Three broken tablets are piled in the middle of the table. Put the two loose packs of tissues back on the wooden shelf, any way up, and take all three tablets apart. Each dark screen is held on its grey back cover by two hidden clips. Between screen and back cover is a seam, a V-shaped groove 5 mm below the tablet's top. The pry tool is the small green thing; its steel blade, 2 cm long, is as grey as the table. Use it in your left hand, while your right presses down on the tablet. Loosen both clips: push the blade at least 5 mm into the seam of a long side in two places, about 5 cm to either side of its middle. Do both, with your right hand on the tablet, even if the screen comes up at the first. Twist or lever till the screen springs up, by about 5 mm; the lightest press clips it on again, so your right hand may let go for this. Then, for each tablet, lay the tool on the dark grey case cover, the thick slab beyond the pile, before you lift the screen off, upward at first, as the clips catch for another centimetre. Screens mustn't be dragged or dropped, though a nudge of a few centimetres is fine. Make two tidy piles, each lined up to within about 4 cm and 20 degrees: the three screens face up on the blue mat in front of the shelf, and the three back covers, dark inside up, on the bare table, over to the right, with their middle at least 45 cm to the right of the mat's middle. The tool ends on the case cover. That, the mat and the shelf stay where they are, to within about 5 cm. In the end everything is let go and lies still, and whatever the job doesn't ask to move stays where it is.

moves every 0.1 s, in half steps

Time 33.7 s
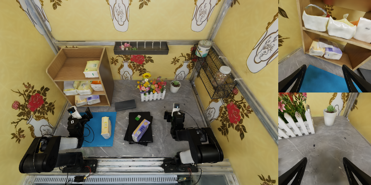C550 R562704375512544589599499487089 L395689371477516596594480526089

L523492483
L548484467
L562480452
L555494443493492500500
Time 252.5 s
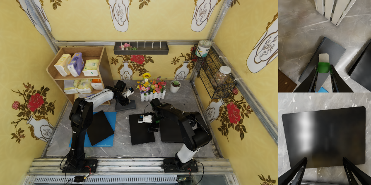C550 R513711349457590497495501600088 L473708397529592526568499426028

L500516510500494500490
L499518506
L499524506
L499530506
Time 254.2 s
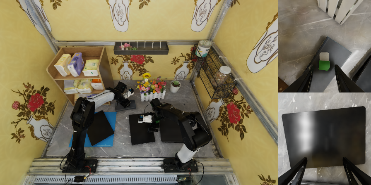C550 R513711349457590497495501600088 L473712399529592527569500428052

L500472497500500500483
L500446493499498498483
L502444472490490490491
L504444455482482479500
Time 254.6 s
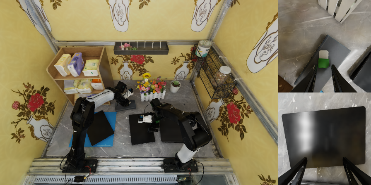C550 R513711349457590497495501600088 L472711397528593524571497430035

L506448436478474469500
L508454422473472463500
L511458420472470458500
L518456427474470457500
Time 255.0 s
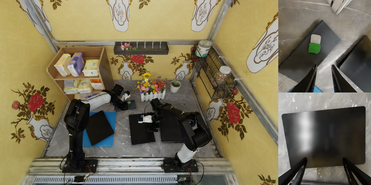C550 R513711349457590497495501600088 L471710386535592516579481441035

L519456431475468456500
L522454435477468455500
L522452435477468455500
L523452436476468453500
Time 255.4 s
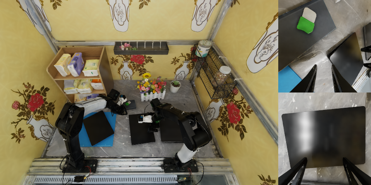C550 R513711349457590497495501600088 L471710372548587509583458463035

L524452438477468452500
L524454438477468452500
R504504502500498500500 L524454438476470453500
R508508504500496500500 L523454441477470455500
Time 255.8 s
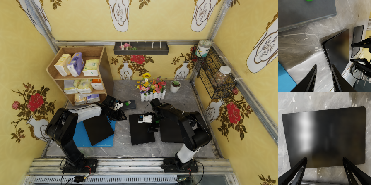C550 R513711349457590497495501600088 L471709360561579506579440485035

R512512503500494500500 L526454444479470454500
R514516502500492500500 L526456444479470454500
R514520502499490498500 L534470462484468457500
R513522501497490500500 L541482485490466465500
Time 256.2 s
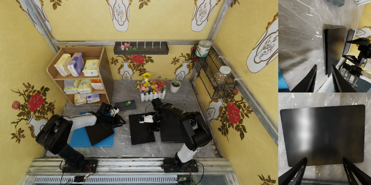C550 R515712350457590497492499600088 L471710351571570509569429509035

R509522498497492500500 L541480502497476472500
R509520498496492501500 L539480516505484479500
R507520500496492501500 L531484525509488486500
R507520500496492501500 L525494517508494491500
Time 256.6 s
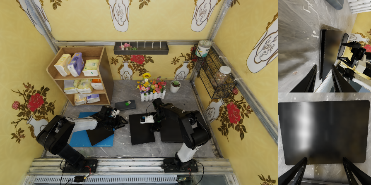C550 R517714350458591496490499599088 L475710352575564515562423516035

R503516498496494501500 L520504507504496495500
R499510498497494502500 L518506504
R498510497 L517504503
R498510497 L517504500505502496500
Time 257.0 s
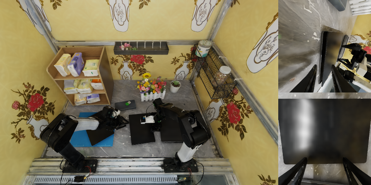C550 R517714350458591496488499599088 L476712353575564517561423518035

R498510497 L517506500506504498500
R497506500 L516506498506504498500
R497502500 L513502498504504499500
R496498501 L510496497
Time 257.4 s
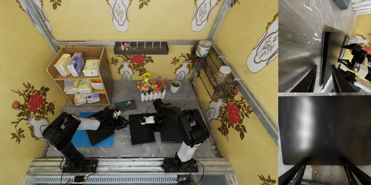C550 R518716350458591494487501599088 L477714353575564517561423518035

R497496502 L510492497505504496500
R497498502 L510492497505504496500
L510492497
L509494496
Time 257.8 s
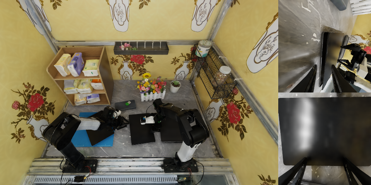C550 R517716349457590493487501599088 L477714353576563518561422516035

R500498503 L508496497
R500498503 L505496496
R500498503 L503498498
hold
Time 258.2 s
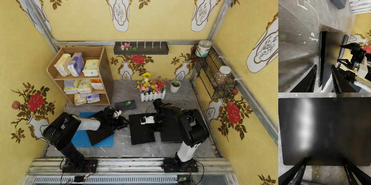C550 R517716350457590493487501599088 L478714353576562517561422515035

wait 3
L506498491500504500500
L513498483500506500500
R502504499 L518498477500508500500
R502510499 L518498477500508500500
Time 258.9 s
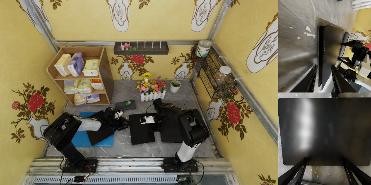C550 R517716350457590493487501599088 L480714350577563515561422513035

R505514496 L517496480500508500500
R508518497 L519496481500508500500
R511522495 L519494481500508500500
R511526492 L519494481500508500500
